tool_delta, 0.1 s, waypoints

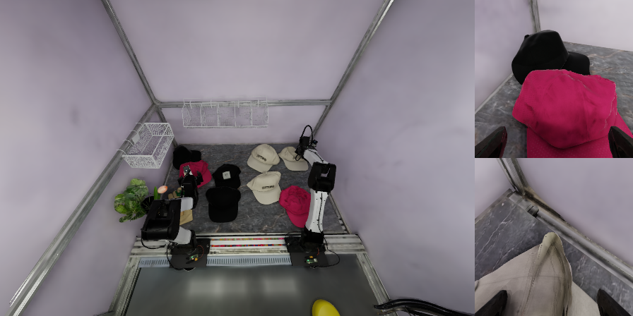R 525 807 692, 52 71 47, 63 6 -78, 86. L -309 769 485, -37 33 87, 93 4 38, 91. Camera 872, 0 77 63, 100 0 0

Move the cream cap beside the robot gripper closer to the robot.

R473511509495491494501 L500500500
